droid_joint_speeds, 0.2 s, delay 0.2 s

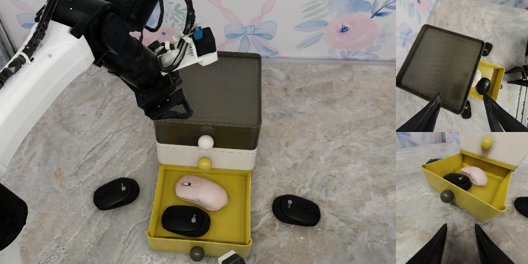R joints 90 92 17 28 51 34, 130 -33 33, 77 43 -47, 53 -84 9, 49. L joints -26 105 115 -72 22 42, 357 64 270, 21 -52 -83, -95 -30 -6, 70. Camera -111 11 778, 61 3 -79, 4 -100 -1

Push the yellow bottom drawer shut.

[0.00, 0.00, 0.00, 0.00, 0.00, 0.00, 0.48, 0.13, 0.45, 0.49, 0.08, 0.07, -0.18, 0.24]
